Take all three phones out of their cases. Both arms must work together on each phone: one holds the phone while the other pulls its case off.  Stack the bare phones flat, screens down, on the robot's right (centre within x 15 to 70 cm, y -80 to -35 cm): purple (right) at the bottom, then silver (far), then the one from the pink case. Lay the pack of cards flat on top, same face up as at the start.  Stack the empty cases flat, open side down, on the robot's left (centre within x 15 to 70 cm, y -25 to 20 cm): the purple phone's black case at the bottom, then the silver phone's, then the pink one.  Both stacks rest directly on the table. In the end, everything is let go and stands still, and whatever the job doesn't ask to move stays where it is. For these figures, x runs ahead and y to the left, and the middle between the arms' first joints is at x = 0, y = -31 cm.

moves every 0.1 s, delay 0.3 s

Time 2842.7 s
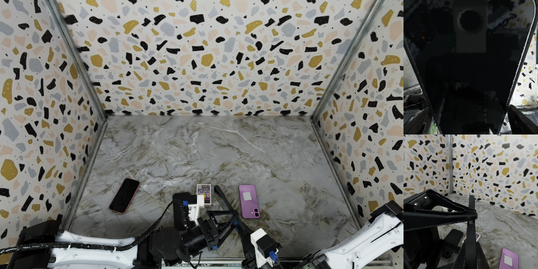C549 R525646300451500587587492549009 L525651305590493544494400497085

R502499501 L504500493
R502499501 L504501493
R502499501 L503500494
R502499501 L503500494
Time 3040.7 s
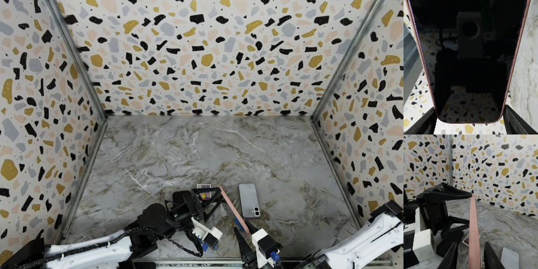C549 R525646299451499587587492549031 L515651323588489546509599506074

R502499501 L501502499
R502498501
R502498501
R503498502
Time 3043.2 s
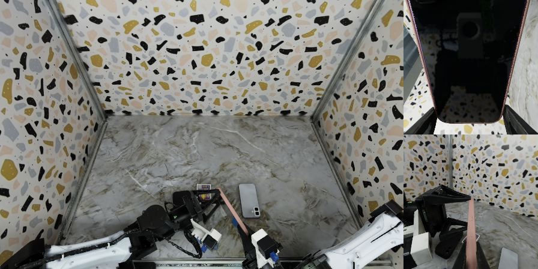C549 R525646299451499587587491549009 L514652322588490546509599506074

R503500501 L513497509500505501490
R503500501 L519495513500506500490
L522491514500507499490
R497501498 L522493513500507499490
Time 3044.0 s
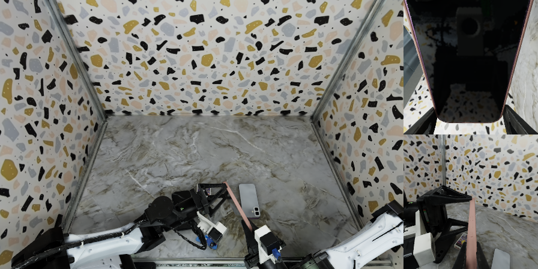C549 R528645303457497590590489542009 L520651326590488541510599507074

R485503483496492505492 L521494507500507501490
R483503480495491506492 L522497506499507502490
R483503480495491506492 L524496507499507502490
R482503479495491506491 L524494506500507502490
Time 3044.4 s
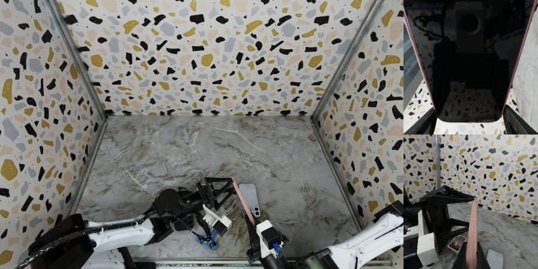C549 R531644305460497592591486539009 L525650330592485536513599508074

R482503479495490506491 L522495505499507503490
R481504478495490506490 L520495504499506503490
R481504478495490505490 L520495505499507503490
R481504478495490505490 L521494505499507504490
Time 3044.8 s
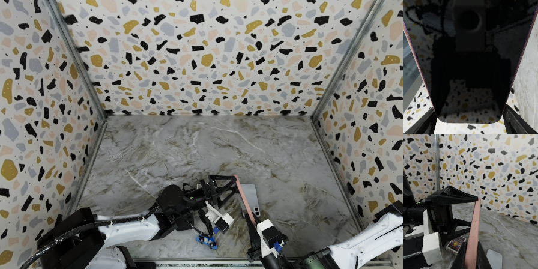C549 R531644306461497592591486538011 L527650331593484532514599508074

R481504478495490505490 L521494505499507503490
R480503478495490505490 L519494505499504503490
R480503478496490504490 L517494504499503502490
R480503478496490504490 L515494504
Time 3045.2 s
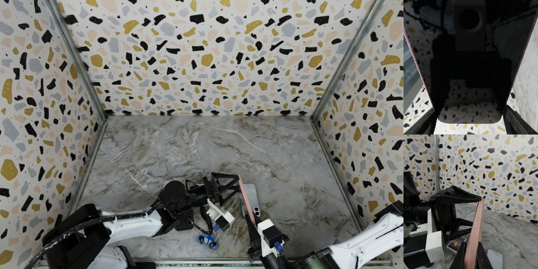C549 R532644306461497592591487538013 L529650332595485527514599508074

R480502478496490504490 L515493504
R480502478496490504490 L514493503
R480502478496490504490 L514493504
R480502478496490504490 L514493504
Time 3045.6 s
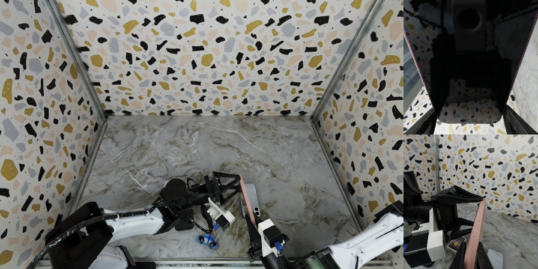C549 R532644306461497592592487538013 L530650332596485525513599507074

R480502478496490504490 L514493503
R480502478496490504490 L514493503
R480502478496490504490 L514493504
R480502478496490504490 L514493503
R480502478496490504490 L514493504
R480502478496490504490 L514493504
R480502478496490504490 L514493504499501502508
R480502478496490504490 L514493503
R480502478496490504490 L514493504
R480502478496490504490 L514493504
R480502478496490504490 L514493504
R480502478496490504490 L514494503
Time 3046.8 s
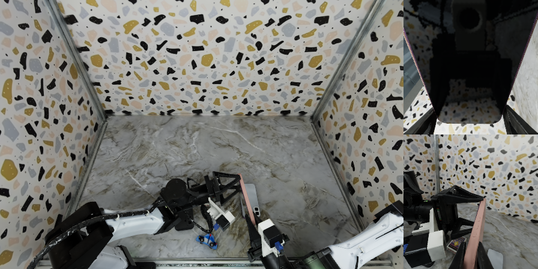C549 R532644306461497592591487538014 L530650332596485525513599507074

R480502478496490504490 L514494503
R480502478496490504490 L514494504
R480502478496490504490 L514494504
R480503478496490505490 L514494504
R480503478496490505490 L514494504
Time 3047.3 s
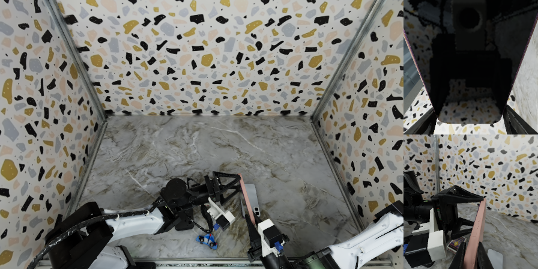C549 R532644306461497592591487538014 L530650332596485524513599508074

R480503478496490505490 L514494504
R480503478496490505490 L514494504
R480503478495490505490 L514495503
R481504478495490505490 L514495504
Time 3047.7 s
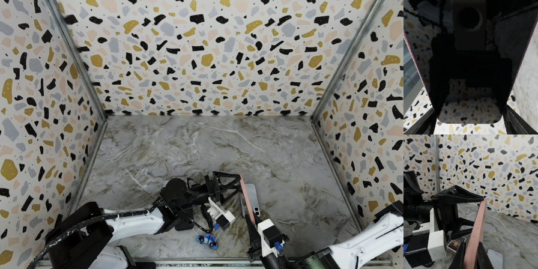C549 R532644306461497592591487538014 L530650332596485524514599508074

R481504478495490505490 L513495504
R481504478495490505490 L513495504
R481504478495490505490 L513496504
R481504478495490505490 L514496504
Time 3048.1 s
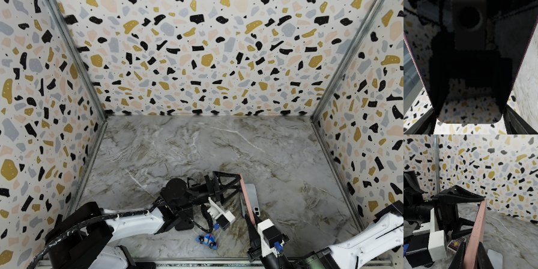C549 R531644306461497592591487538014 L530649332596485524514599508074

R481504478495490505490 L514496504499501502509
R481504478495490505490 L513496504
R481504478495490505490 L513495504
R481504478496490504490 L513495503
R483503481496492503490 L511495503
R492501492498497502493 L506497503
R494498494496497504493 L504493503
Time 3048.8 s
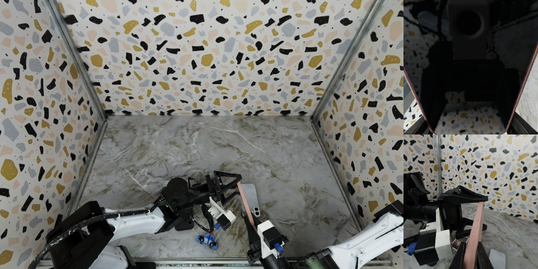C549 R530645304458497590590489542011 L532650332596486524513599507075

R494498494496497504493 L504492503
R494498494496497504493 L504492503
R494497494496497503493 L504491502
R493497494497497503493 L504491502
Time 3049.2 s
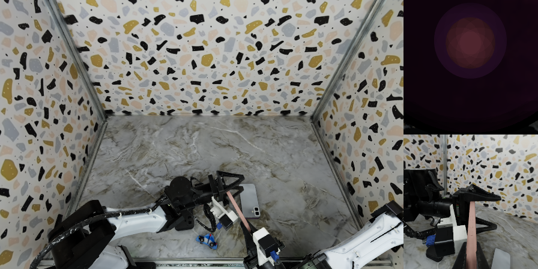C549 R528646302456497590589487544009 L533651332596488523511599506074

R493497494497497503493 L504490502
R493497494497497503493 L504491502
R494497494496497503493 L504491502
R494497494497497503493 L504491502
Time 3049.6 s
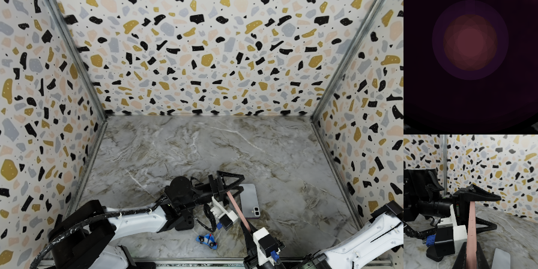C549 R528646302456497590589488544009 L533651332597488523511599505074

R494497494496497503492 L504491502
R494497494497497503493 L504491502
R493497494497497503493 L503491502
R493498494496497503492 L503492502
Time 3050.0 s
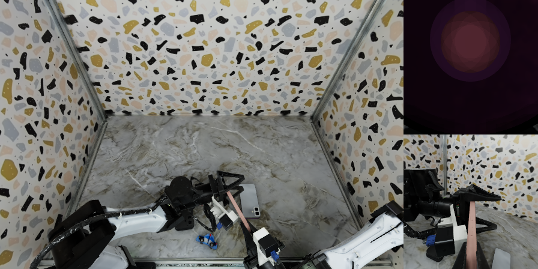C549 R528646302456497590589488544009 L533651332597488523511599505074

R493498494496497503492 L503492502
R493498494496497503492 L503492502
R493498494496497503492 L503492502
R493498494497497503492 L502492502
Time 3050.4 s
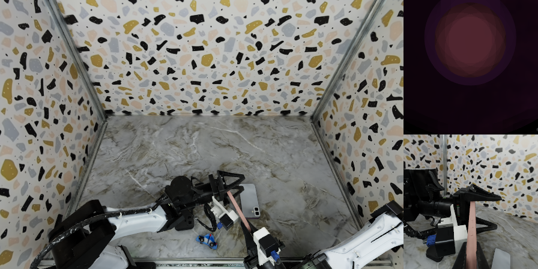C549 R528646302456497590589488544009 L533651332597488523511599505074

R493498494497497503492 L502492501
R493498494496497503492 L502492502
R493498494496497503492 L502492502
R493498494497497503492 L502492501
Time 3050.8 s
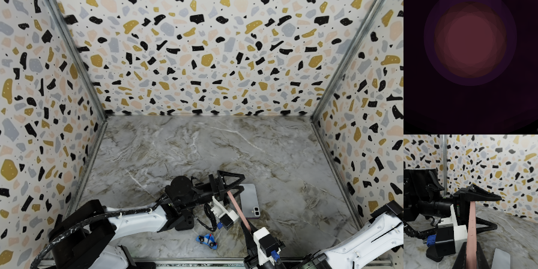C549 R528646302456497590589488544009 L533651333597488523511599505074

R493498494497497503492 L496493499501497499500
R493498494497497503492 L490495496500494499500
R493498494497497503492 L490495496500494499500
R493498494497497502492 L486496495500493499500
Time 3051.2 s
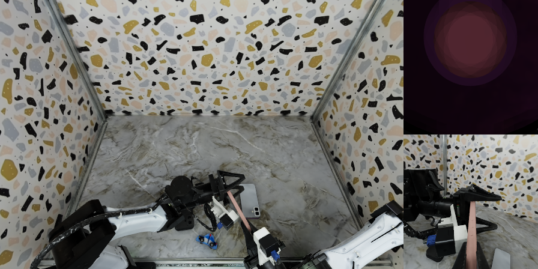C549 R528646302456497590589488544009 L533651333597488523511599505074

R494499495497497502492 L485499495500493499500
R495500496498498501492 L484500495500493499500
R496501498 L487500497500494499500
R498501499 L488502497500494500500
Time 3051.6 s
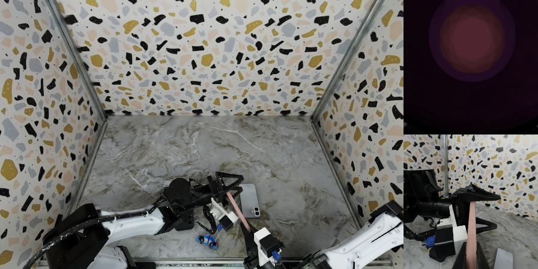C549 R527645301455497589589490545009 L532650331596489527510599505074

L487503497500494500500
R499502500 L486503496500494500500
R499503501500499497492 L485505496500494501500
R500504501501499496492 L486506496500495501500
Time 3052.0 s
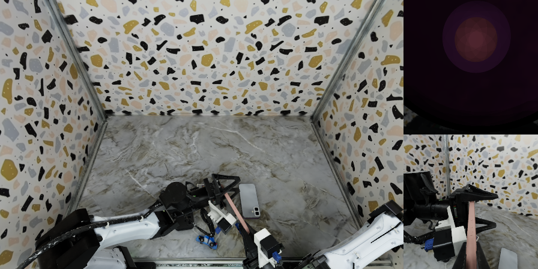C549 R526645300454497589589494546009 L529649330594488531511599505074

R501503501501499496492 L488505497500496501500
R501503502502500496492 L491503498
R502502502502500496492 L492502498
R502502502502500496492 L492502498
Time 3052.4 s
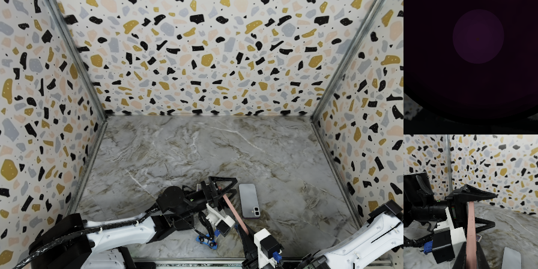C549 R525645299452498588588496548009 L527650329593488535510599505074

R502502502502500497492 L492502498
R503501502 L493501499
R503501502 L496500499
R504501503
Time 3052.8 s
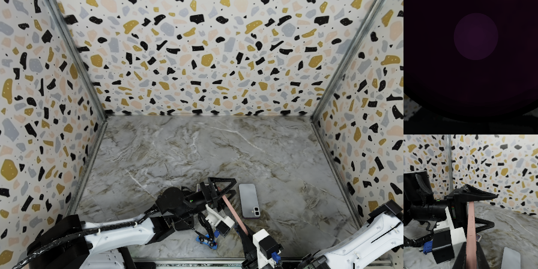C549 R525645299451499587587494548009 L526650329592489536510599505074

R503501502
R503501502
R502500502
R502499502 L500498500
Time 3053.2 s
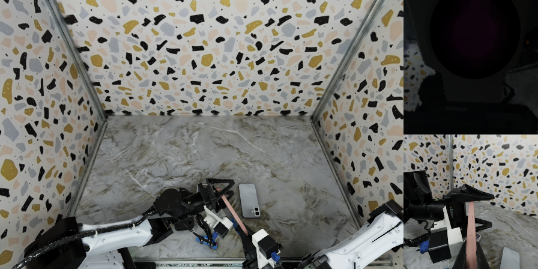C549 R525645299451500587587493549009 L525651329592489537509599506074

R502499502 L500497500
R503499502 L500497500
R503498502 L500497500
R503498502 L500497500
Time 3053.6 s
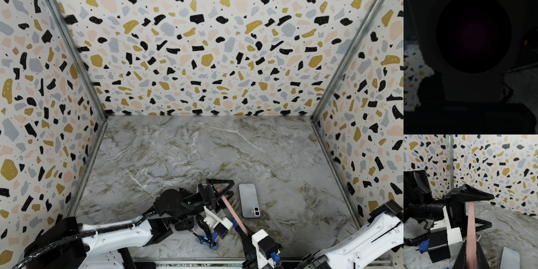C549 R525646299451500587587492549009 L525651329592490537509599506074

R502498502 L500497500
R502498502 L500497500
R502498502 L500497500500500499518
R503498502 L500498500500500499518
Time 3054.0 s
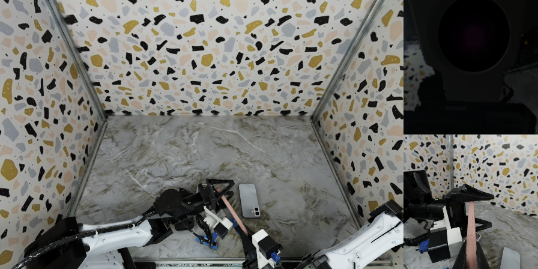C549 R525646299450500587587493549009 L525651329592490537509599506074

R502497502 L500500501500500500510
R502496501500502502492 L501503501
R502496501500502503492 L501504501
R502496501500502503492 L501504501
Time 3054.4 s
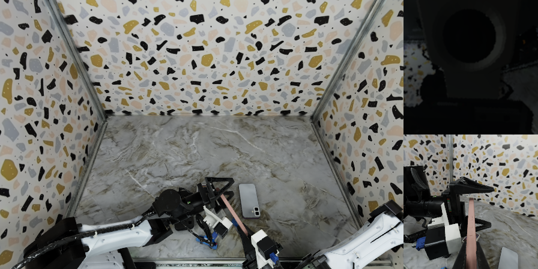C549 R525647299451500587587490549009 L525650328592487537511599507091

R502496501500502503492 L501504501
R502496501500502503492 L501503501
R502496501500502503492 L501503501
R502496501 L501503501
R502496501 L501503500
R502496500 L501503500
R502496500 L501503500
R502496500 L501503500
R502496501 L501503500
R502496501 L501503500
R502496501 L501503500
R502496501 L501503500
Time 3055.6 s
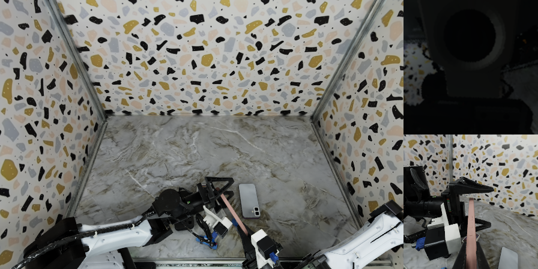C549 R525646299451500587587491549009 L525650329592487537511599507091

R502496501 L501503500
R502497501 L491505494499499501500
R502496501 L480506488498497501500
R502497501 L473507483498495501500
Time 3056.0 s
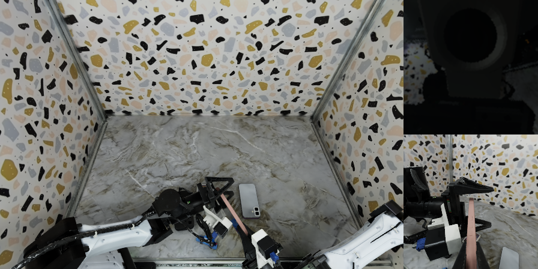C549 R525646299451500587587492549009 L525650329592488537511599507091

R503497501 L471509483498494501500
R504498502502502498493 L477509486499495501500
R504499502503502497493 L485509492499496501500
R505499503504503497493 L487508494499497501500
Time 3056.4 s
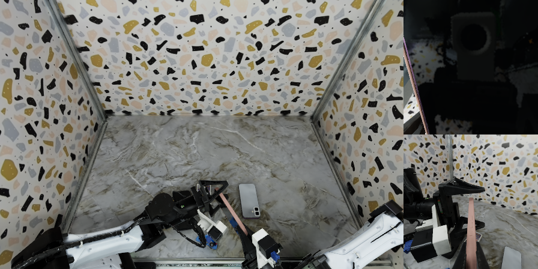C549 R525646299451500587587495549009 L519650325591489539510599506092

R505499503503503498493 L488508495499497501500
R504498502503503499493 L487507494500497500500
R504497502502503500493 L488507494500497500500
R504497502502503500493 L490507495500497500500
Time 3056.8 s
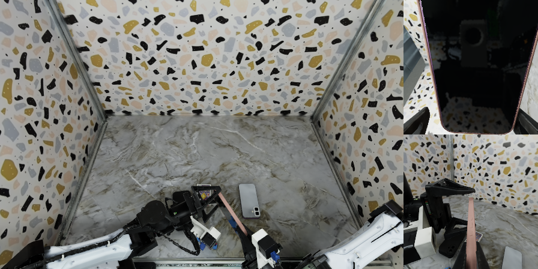C549 R525646299450500587586494550009 L515651322590490542509599505092

R504497502502503501493 L490507495500497500500
R503496502501503501493 L490508495499497501500
R503495502501503503493 L492514497498497503500
R503495502500503503493 L495517500491498500500
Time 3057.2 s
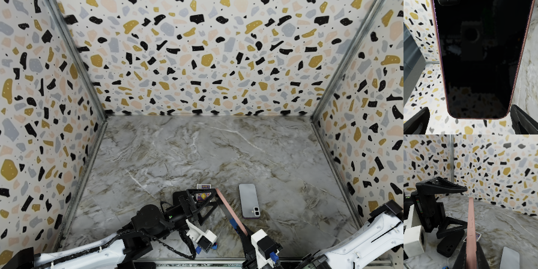C549 R525647299450500587586491550009 L512650320589489543510599506092

R503494502500503504493 L498519501484500497500
R503495502500503503493 L499519501478501494500
R504496502501503503493 L499516501475502491500
R504497502501503502493 L499516501473502490500
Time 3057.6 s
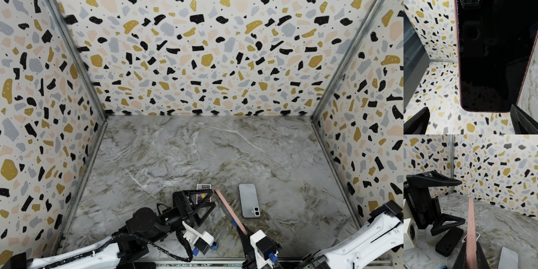C549 R525647299450500587586490550009 L510649319589487544513599504092

R504497502502503501493 L499515501473503490500
R504497502502503501493 L499515501472503489500
R504496502502503501493 L499515500472503489500
R504496502502502501493 L499515500472503489500
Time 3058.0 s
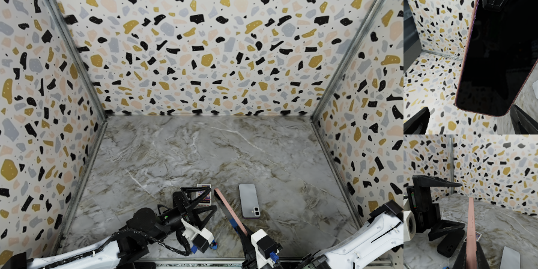C549 R525646299450500587586492550009 L510649319588487545523596482092

R504496502502503501493 L499515500472503489500
R504496502502503501493 L499515500473503489500
R504496502502503501493 L499515500473503490500
R504496502502503501493 L499515500473503490500
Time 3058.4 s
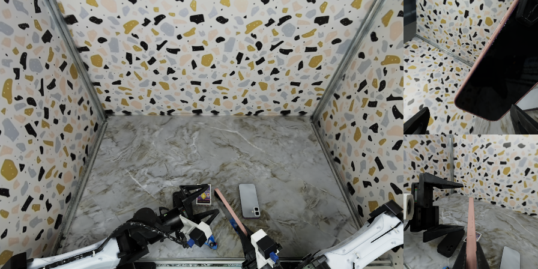C549 R525646299450500587586492550009 L510649319588487545533584458092

R504496502502503501493 L499514500473503489500
R504496502502503501493 L499513500473503489500
R504496502502503501493 L499513500473503489500
R504497502502503501493 L499513500473503489500
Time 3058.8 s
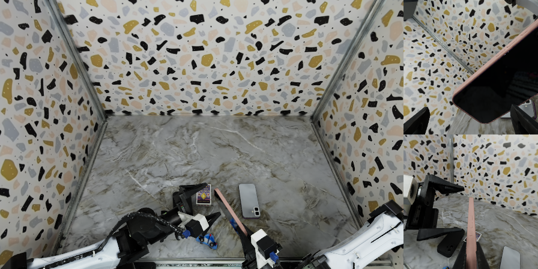C549 R525646299450500587586492550009 L510650319588488545541567438092

R504497502502503501493 L499513500473503489500
R504497502502503501493 L499513500473503489500
R504497502502503501493 L499513500473502489500
R504497502502503501493 L499513500473502489500
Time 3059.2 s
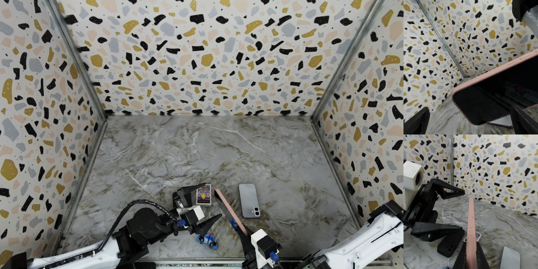C549 R525646299450500587586492550008 L509650319588488545546543422092

R504496502502503501493 L499513500473503489500
R504496502502503501493 L499513501473503489500
R504496502502503501493 L499513501474503489500
R504496502502503501493 L499513500474503489500
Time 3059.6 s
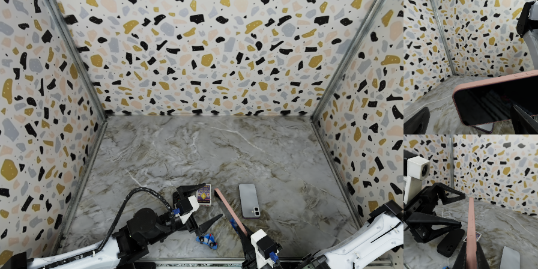C549 R525647299450501587586492550009 L509649319588488545547515413092

R504497502502502501493 L499513500474502489500
R504496502502502501493 L499513500474502489500
R504496502502503501493 L499513501474503489500
R504496502502503501493 L499513500474503489500
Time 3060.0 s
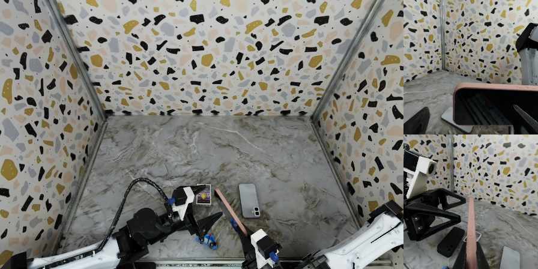C549 R525646299450501587586492550009 L509649319588488545544487411092

R504496502502503501493 L499513500474503489500
R504496502502502501493 L499512500474503489500
R504496502502503501493 L499513501474502489500
R504496502502503501493 L499513500474503490500
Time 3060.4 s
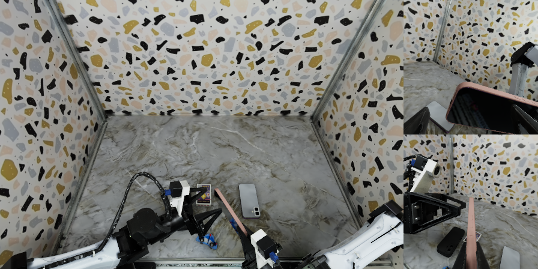C549 R525646299450501587586492550009 L509649319588488546538459417092

R504496502502503501493 L499513500474503490500
R504496502502503502493 L499513501474503490500
R504496502501503502493 L499512500475503489500
R504496502502503502493 L499511500475503489500
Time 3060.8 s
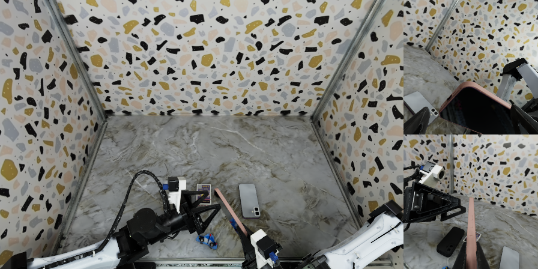C549 R525646299450501587586491550009 L509650320588488546528435429092

R504497502502503501492 L499511500475503489500
R504496502502503501492 L499511500475503489500
R504496502502503501492 L499511500475503489500
R504496502502503501493 L499511500475503489500
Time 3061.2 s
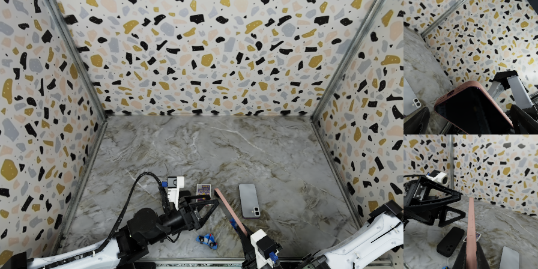C549 R525646299450501587586491550009 L509650320588489546517416448092

R504496502502503501493 L499511500475503489500
R504497502502503501492 L499511500475503489500
R504497502502503501492 L499511500475503489500
R504497502502503501492 L499511500482502493500
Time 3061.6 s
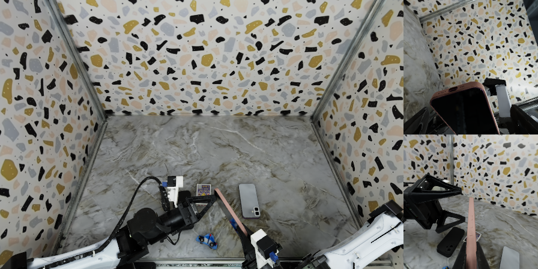C549 R525646299450501587586492550009 L509650320588489546504405470092

R504497502502503500493 L499511500489501496500
R504497502502502500492 L499511500495500499500
R504497502502502500493 L499511500
R503497502502502501492 L499511500
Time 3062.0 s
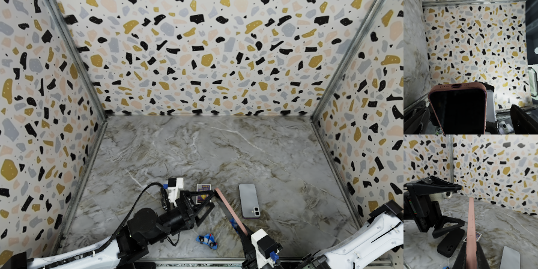C549 R525646299450501587587492550009 L509650320588489546492401492092

R503497501502502501492 L499511500
R503497501502502501492 L499508500
R503497502502502501492 L499502500
R503497502502503501492 L499498500
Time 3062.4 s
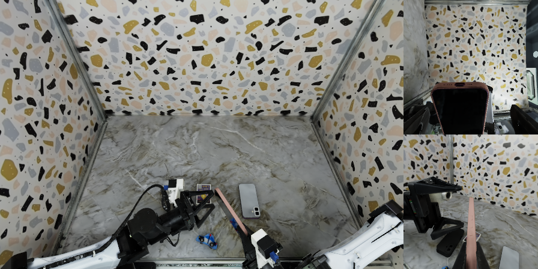C549 R525646299450501587586491550009 L509651320588490546491401496092

R503497502502503502492 L499498500
R503497502502502502492
R503497502502502501492
R504498502502503501492
